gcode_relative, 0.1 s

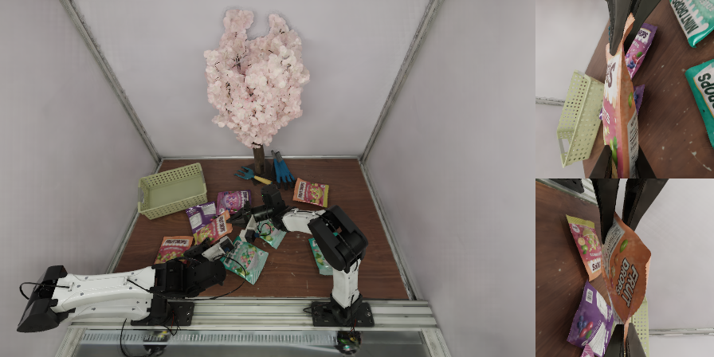R 270 84 156, -19 96 -19, 27 23 93, 4. L 192 151 153, 90 -1 -44, -39 -49 -78, 17. Camera -125 -71 871, 65 2 -76, 1 -100 -2

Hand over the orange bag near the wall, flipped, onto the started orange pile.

T1 G91 G1 X-0.8 Y-0.1 Z-0.7 A0.0 B0.0 C0.0 S35.2
T2 G91 G1 X0.7 Y1.6 Z0.6 A0.2 B-0.3 C0.4 S0.0
